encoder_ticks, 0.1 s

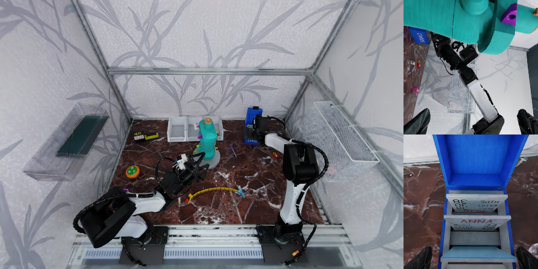R joints 6 118 81 -8 9 9, 543 -278 89, 70 -8 -71, -11 -99 0, 88. L joints -43 77 17 67 2 -102, 263 36 230, 68 -73 10, 9 22 97, 88. Camera -120 57 887, 63 -1 -77, 0 -100 1
2113,3393,2973,1953,2146,2145,88,1559,2925,2240,2815,2074,888,88

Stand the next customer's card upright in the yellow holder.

2107,3406,2984,1957,2147,2145,88,1559,2925,2240,2815,2074,888,88
